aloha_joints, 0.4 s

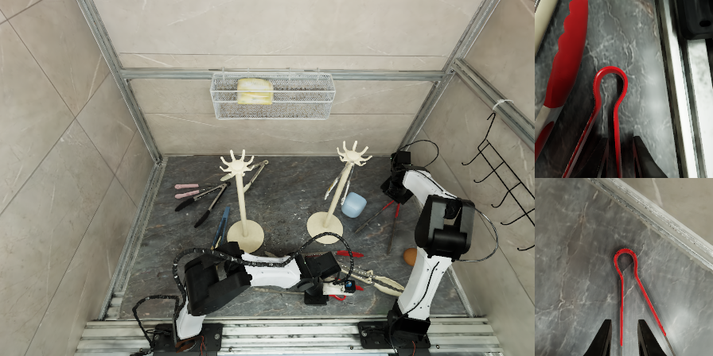R joints -10 120 93 -43 18 38, 462 -443 73, 27 -37 -89, -79 -61 1, 25. L joints -70 110 66 -22 11 24, 110 -110 21, -6 -45 -89, -99 12 1, 23. Camera -115 85 886, 64 -2 -77, -1 -100 1
[-1.229, 1.926, 1.149, -0.381, 0.196, 0.414, 0.25, -0.175, 2.097, 1.629, -0.745, 0.318, 0.670, 0.26]

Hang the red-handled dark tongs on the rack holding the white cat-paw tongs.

[-1.224, 1.934, 1.116, -0.332, 0.194, 0.414, 0.21, -0.175, 2.097, 1.629, -0.745, 0.318, 0.670, 0.27]
